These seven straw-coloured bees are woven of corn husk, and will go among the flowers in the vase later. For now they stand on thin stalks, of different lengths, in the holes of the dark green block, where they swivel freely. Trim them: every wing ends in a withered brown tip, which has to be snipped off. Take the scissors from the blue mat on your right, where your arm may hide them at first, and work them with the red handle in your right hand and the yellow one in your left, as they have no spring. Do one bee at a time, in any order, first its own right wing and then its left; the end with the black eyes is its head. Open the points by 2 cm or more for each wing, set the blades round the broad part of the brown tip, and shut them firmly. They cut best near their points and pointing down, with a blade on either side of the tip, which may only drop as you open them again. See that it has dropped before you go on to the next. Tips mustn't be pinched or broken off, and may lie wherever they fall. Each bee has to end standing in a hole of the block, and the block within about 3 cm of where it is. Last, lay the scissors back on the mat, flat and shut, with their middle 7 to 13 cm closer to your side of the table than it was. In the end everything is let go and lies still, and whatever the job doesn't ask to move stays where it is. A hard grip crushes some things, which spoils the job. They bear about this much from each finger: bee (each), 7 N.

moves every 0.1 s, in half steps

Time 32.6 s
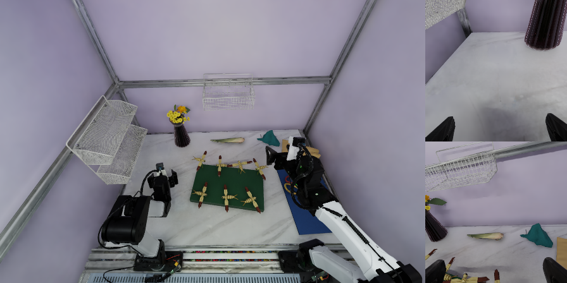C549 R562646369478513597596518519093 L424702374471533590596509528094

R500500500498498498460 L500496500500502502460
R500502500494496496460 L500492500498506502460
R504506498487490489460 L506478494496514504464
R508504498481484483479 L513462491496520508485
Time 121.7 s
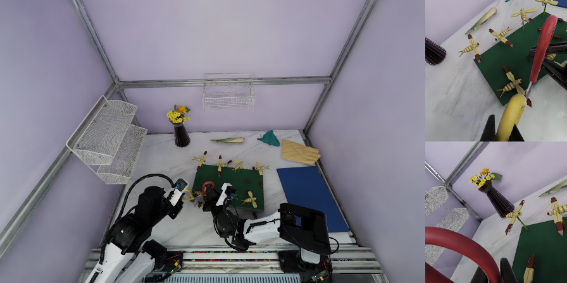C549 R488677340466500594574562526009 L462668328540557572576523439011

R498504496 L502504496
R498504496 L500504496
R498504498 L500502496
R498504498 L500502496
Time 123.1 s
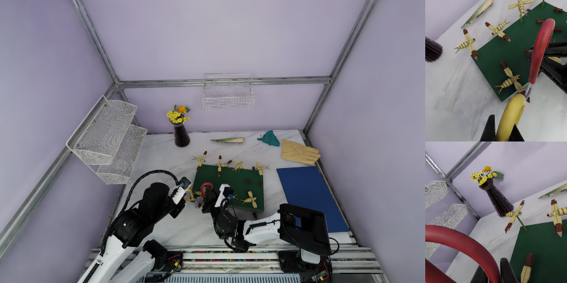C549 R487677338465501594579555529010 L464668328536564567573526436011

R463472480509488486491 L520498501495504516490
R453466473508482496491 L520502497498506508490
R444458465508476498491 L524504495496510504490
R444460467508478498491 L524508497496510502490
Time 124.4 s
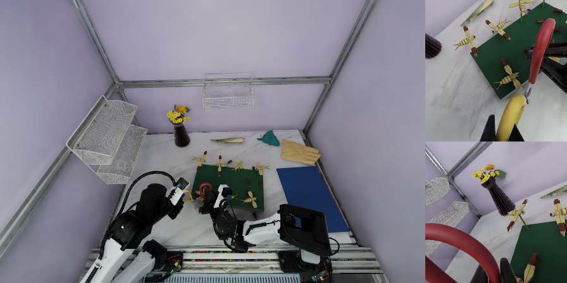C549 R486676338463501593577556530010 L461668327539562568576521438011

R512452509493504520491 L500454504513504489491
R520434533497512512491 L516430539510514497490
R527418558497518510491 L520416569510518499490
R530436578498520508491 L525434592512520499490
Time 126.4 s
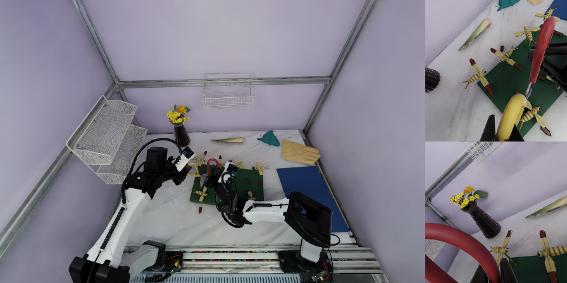C549 R495669361479503598581557515010 L468661355551562559565517426011

R505472514503504514491 L503474514514504497491
R503472514503504514491 L503474514514504499491
R503474512503504514491 L505474514514504499491
R503474512503504514491 L505474514514504499491
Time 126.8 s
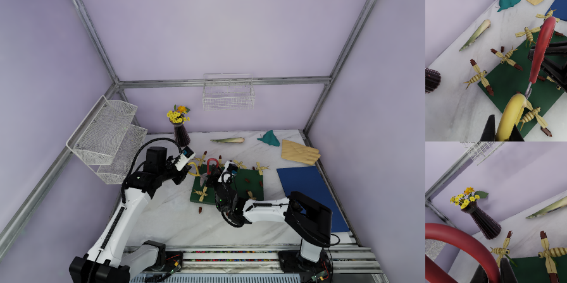C549 R495668362479502598580558515009 L468660355552562559565517426011

R503476510501504514491 L505476512514504499490
R504480508501504512491 L505482510512504499491
R502486504501502510491 L506488506508504498490
R502490500500502506491 L504492502506504500491
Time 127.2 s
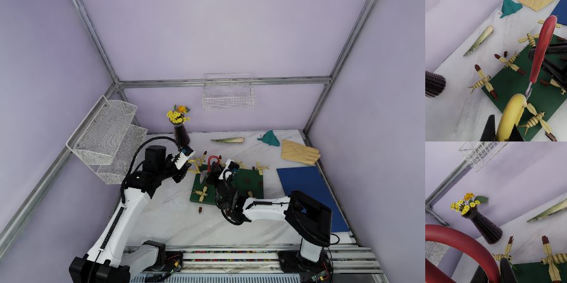C549 R496666364482501598578561514009 L468658357553559562565519426011

R500494498 L504496498
R498496498
R496496498
R496498498
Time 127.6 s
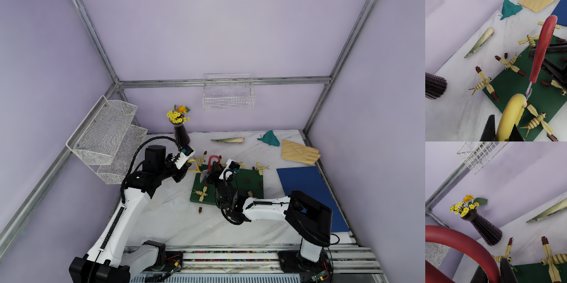C549 R496666364483501599578562513009 L468657357553558562564520426011

R496498498
R496498498 L500502496
R496498498
R498498498 L500502496
R498498498 L500502496
R498498498 L500502496
R498498498 L500502496
R498498498 L500502496
R498498498 L500502496
R498498498 L500504498
L500502498
R500508498 L500514498
R502518500502498500491 L502526500
R504544500 L504552500
R504568502 L506578502
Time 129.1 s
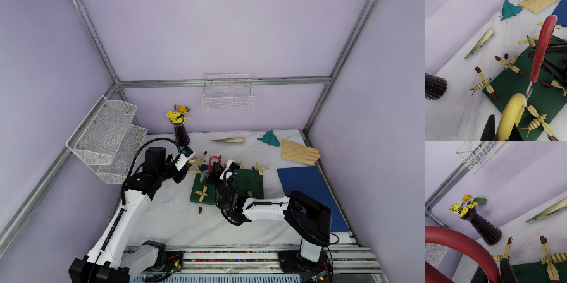C549 R497668364483501599578562513009 L468660357553556563564521426011

R502570502502500498491 L506578504496500506491
R500554502504500494491 L508562506495500510490
R500526502504500494491 L508534504497500512490
R500514502504500492491 L508524504495502510490
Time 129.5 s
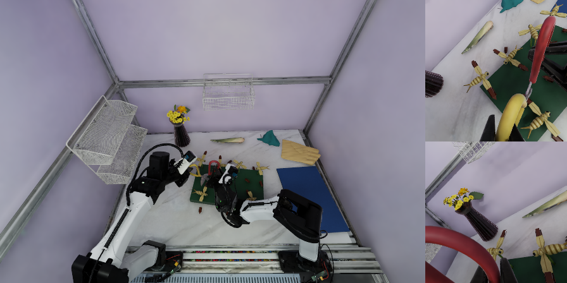C549 R496674364482501598579560513009 L469666357551558563564523427011

R496510500505500484491 L512520505493500516490
R492506500505500478491 L518516507491500524490
R476496491507494480491 L524518501489504525490
R459488482509488486491 L528522496489508519490
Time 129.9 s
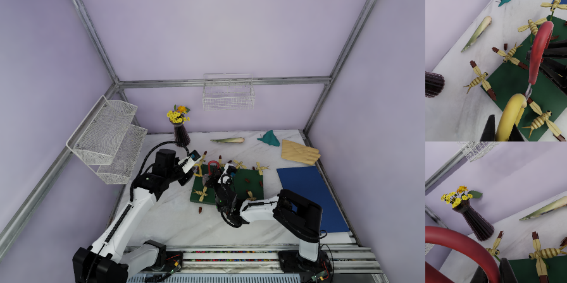C549 R496674364483501599584552514009 L471666358547563562561527426011

R445480473508480492492 L529528488487510513490
R434474468510474501491 L533532486485514509490
R440474470508474506492 L531530488488514505490
R439474472508474506491 L529530488488514503490
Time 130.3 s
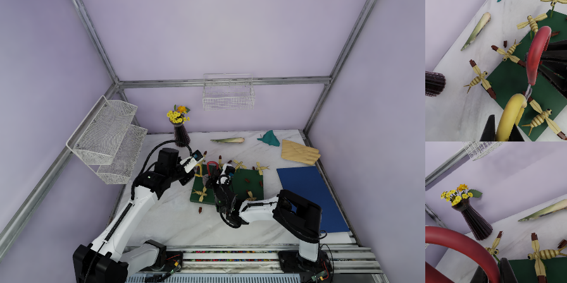C549 R495674363484501599586549514009 L472665357544565561560529425011

R439476472508474506491 L529532488488512501490
R439476472508474506492 L529532488488512501490
R463490486504484508491 L510528493490506497490
R488504497501494510491 L494522500494502494490
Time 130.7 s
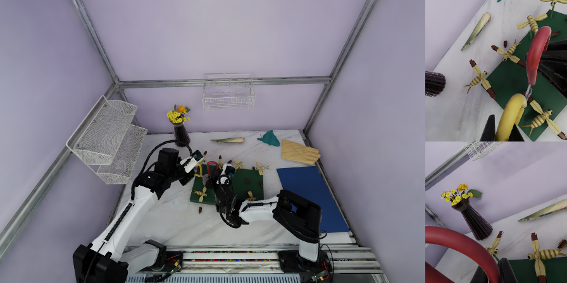C549 R495674363484501599586549514009 L472665357544565561560529425011

R502512506499498512491 L486520503496498492490
R508514506497498524492 L482522499499500480490
R514516507496498534492 L478522497500500472490
R512494505496498530492 L486500499499500476490
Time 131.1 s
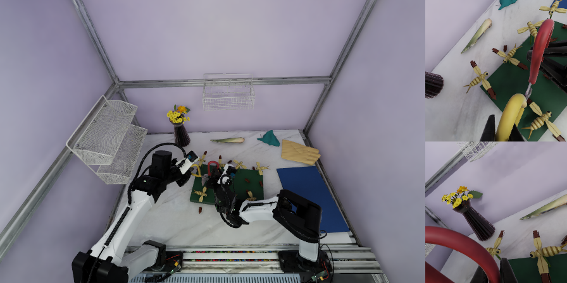C549 R496674363483501599582556513009 L469666357551559562563524426011

R512470505499498522491 L496476500497500486490
R501436518499502512491 L493444518496504494490
R492406530502504508491 L486414533496506496490
R475400555502508504492 L470410560494510496490
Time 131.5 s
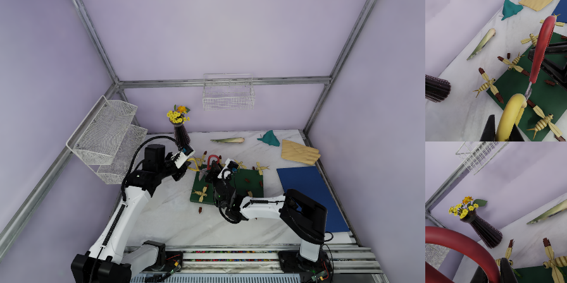C549 R495664367485499599577563512009 L467655361554556563562525425011

R462418568498510500491 L462428576492510496490
R456444568496508496492 L459454578488510497490
R452468561494506494492 L460476572486510499490
R464490542494504492492 L471498550486508501490
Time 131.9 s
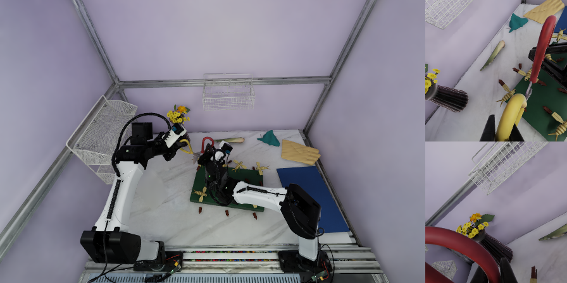C549 R489650378491498600577564508009 L460641373558554561558525423011

R470502526494502494492 L480510533486504499490
R479512513496500496491 L489520517486502501490
R486518507 L493524510488502499490
R490518503 L498526508488502499490
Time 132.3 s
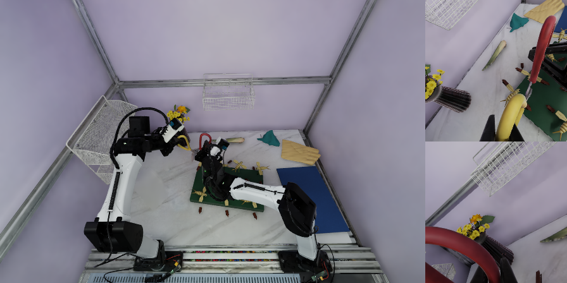C549 R487648380492499600578563507009 L459639376558555560557524422011

R490520503 L498526506490500499490
R490520503 L498526506490500499490
R490518503 L498526506490500499490
R492516504 L498524506490500499490
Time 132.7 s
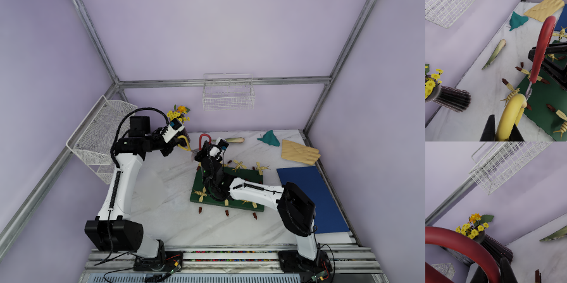C549 R487650381492500600578563506009 L459641376558556559557524421011

R494510502 L500518502490500497490
R494502500 L500510500492500498490
R496496498 L500504498494498496490
R496494498 L500502496494498496490
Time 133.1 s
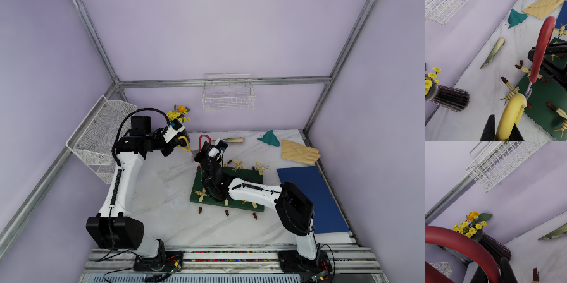C549 R487651381493501600578562505009 L458642377558557557556523420011

R496494498 L500502496494498496490
R498494498 L500502496496498496490
R498496498
R498496498
R498496498 L502502498
R500496498 L502502498
R500496498 L502502498
R500496498 L502502498
L502502498
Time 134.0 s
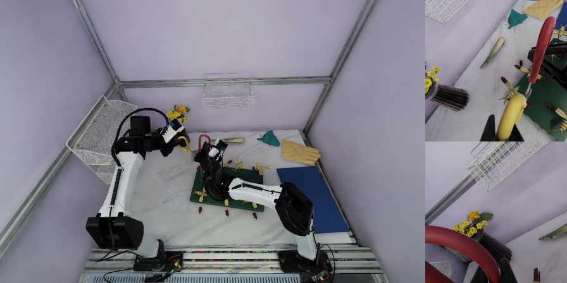C549 R486651381492501600578562506009 L458642377559557557556522420011

L502502498
L502502498
hold
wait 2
R500496500
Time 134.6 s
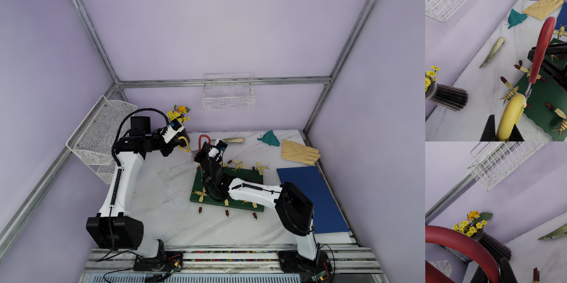C549 R486651381492501600579561506009 L458642377559557557557521420011

R500496500
R500494500
R502502500 L502506498
R504510500 L502514498
R504534498 L500538498
R504552498 L500556498
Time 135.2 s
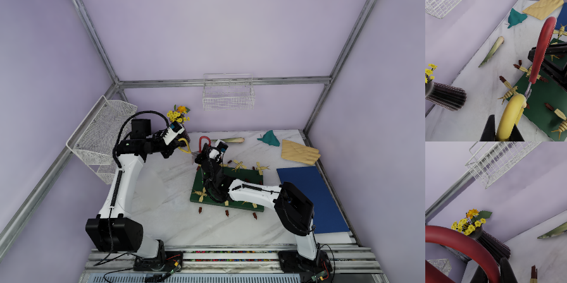C549 R487654380491501600579561507009 L458646376559557557558520421011

R504566500 L500568500
R500570504 L500572502
R498552504502504500491 L500554504502502508490
R498532504502504496491 L502534504501502512490
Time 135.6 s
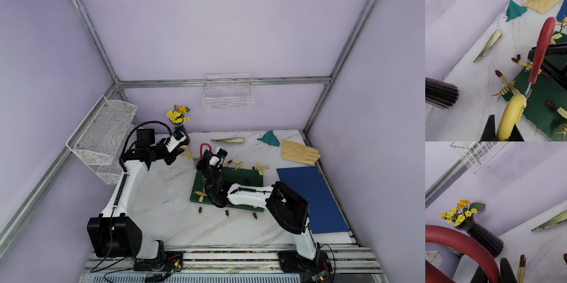C549 R487665380491502600580560506009 L458657376559557557558519421011

R498510502504504496491 L502510502503502514490
R496504502502504494491 L504506502501502516490
R492500502503504486491 L508502500501502524490
R488494499503504478491 L514496501500502532490
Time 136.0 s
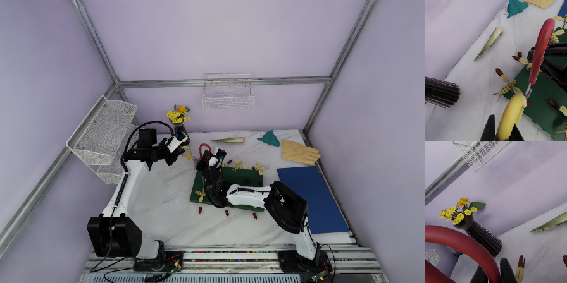C549 R486665380490501600582556508009 L459657376556560557557522421011

R473486490505498480491 L524500497496506530490
R457480484505492484491 L530510494495510524490
R445478473507486490491 L537520488491514514490
R434474464506480496491 L543528484489518509490
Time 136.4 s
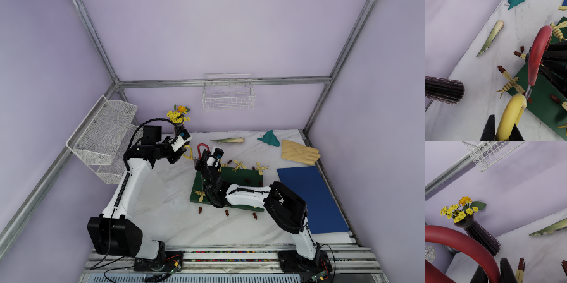C549 R485664380490500600586550509009 L461655376550565558555527421011

R436474466506480498491 L543528484490520505490
R438474466506480498491 L541528484490520505490
R436474468506480498491 L539528484490518505491
R436474468506478498491 L539528484490518505490
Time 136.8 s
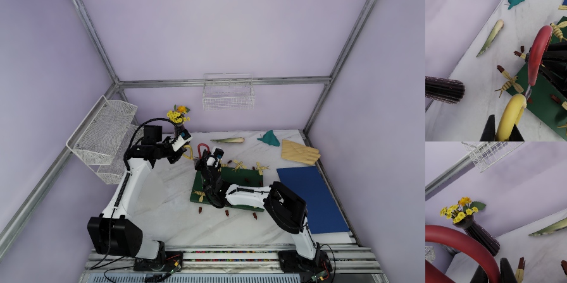C549 R485664380491500600586551508009 L461655376550565558555528421011

R461486482502488500491 L521522491492514502490
R484498495500498502491 L502516498496508500490
R504508506498504504491 L488512503498504498490
R510510505497504518491 L482514503501504484490
R516512505496504530491 L480514501502506472490
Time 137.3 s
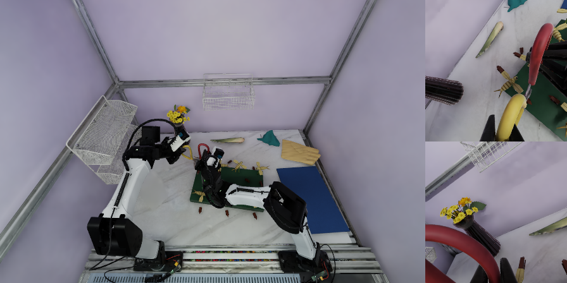C549 R485665380491500600585553508009 L460656376553562557557524421011

R514486505496504528491 L486488501503506478490
R512454505499504520491 L494454504505506488490
R514430529502508508491 L502434530508508492490
R517418551504512500491 L507426556511512491490
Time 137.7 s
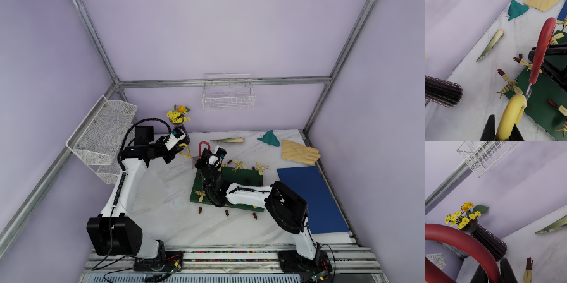C549 R486660382491499600579561508009 L458652378558557558558520421011

R517428559504512494491 L510440567509514488490
R515456559501512488491 L510470567506514492490
R507484552499510486491 L507496558504510496491
R499500548499506488491 L503510552502508500490
